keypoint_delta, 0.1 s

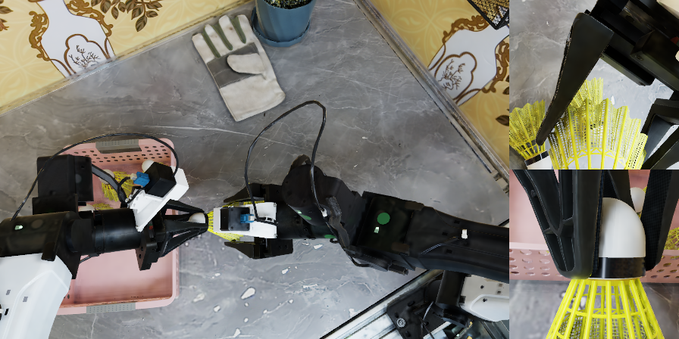R -32 606 121, -84 54 7, -3 -18 98, 63. L -85 566 114, 87 45 20, 36 -31 -88, 24. Camera 745, 0 95 33, 100 0 0

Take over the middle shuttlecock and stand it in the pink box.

R500500500500504481499496519 L499503500498503505501499496
